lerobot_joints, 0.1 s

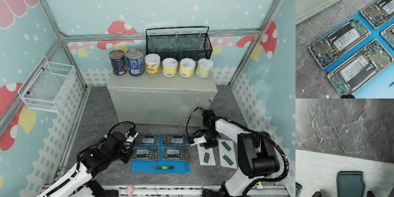R joints 7 99 56 -49 0 -91, 276 -273 20, -3 -1 -100, 99 12 -3, 45. L joints -41 49 39 -39 -2 1, 203 142 156, 51 -41 -75, -63 -78 0, 0. Camera -91 35 908, 62 3 -78, 2 -100 -3
{"right_j1.pos": 7.2, "right_j2.pos": 99.1, "right_j3.pos": 56.4, "right_j4.pos": -48.5, "right_j5.pos": -0.5, "right_j6.pos": -90.7, "right_grip.pos": 48, "left_j1.pos": -40.9, "left_j2.pos": 48.7, "left_j3.pos": 39.2, "left_j4.pos": -38.7, "left_j5.pos": -1.8, "left_j6.pos": 0.7, "left_grip.pos": 0}

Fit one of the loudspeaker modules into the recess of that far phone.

{"right_j1.pos": 7.0, "right_j2.pos": 99.8, "right_j3.pos": 55.6, "right_j4.pos": -45.5, "right_j5.pos": -1.2, "right_j6.pos": -90.9, "right_grip.pos": 50, "left_j1.pos": -40.9, "left_j2.pos": 48.7, "left_j3.pos": 39.2, "left_j4.pos": -38.7, "left_j5.pos": -1.8, "left_j6.pos": 0.7, "left_grip.pos": 0}
